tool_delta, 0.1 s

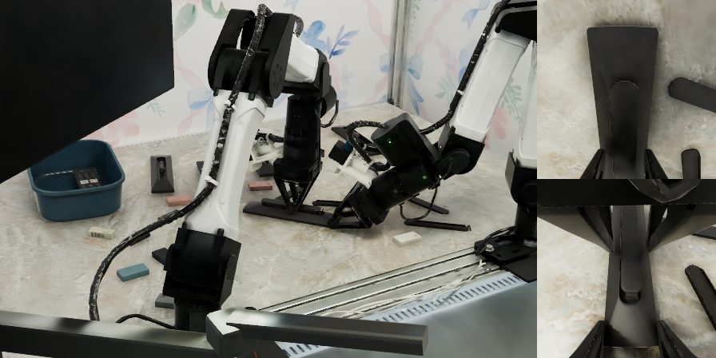R 132 623 1259, -74 62 27, 35 0 94, 43. L 57 607 1288, -5 100 2, 34 0 94, 29. Camera 639, 1 40 92, 100 -1 0

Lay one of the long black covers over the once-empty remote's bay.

R500500500500500500489 L499501488497499500501
